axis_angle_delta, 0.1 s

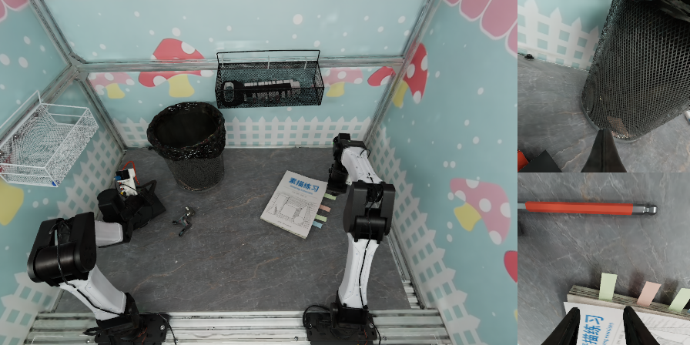R 446 -362 82, 9 -9 -99, -95 30 -11, 39. L 441 320 127, 93 -32 -20, -22 -89 40, 0. Camera -115 -62 882, 63 -1 -78, -1 -100 0

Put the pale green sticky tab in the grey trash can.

right position: -0.1 -0.1 -1.8; rotation: 0.61 0.50 -0.62 10.1; gripper: 3.6
left position: -3.1 -1.1 1.6; rotation: 0.62 -0.49 0.62 12.9
